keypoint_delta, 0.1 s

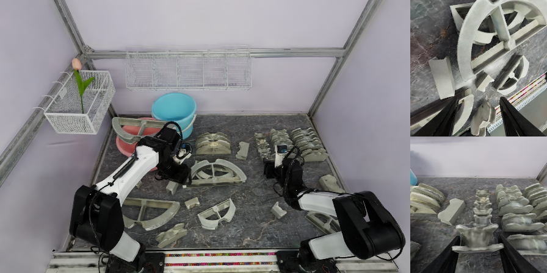R 293 770 503, -10 40 91, 100 3 9, 59. L -89 732 385, 34 94 3, 86 -30 -42, 65. Camera 864, 0 77 64, 100 0 0

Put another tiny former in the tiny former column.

R504516503549498508469493498 L480503484468525531451492533
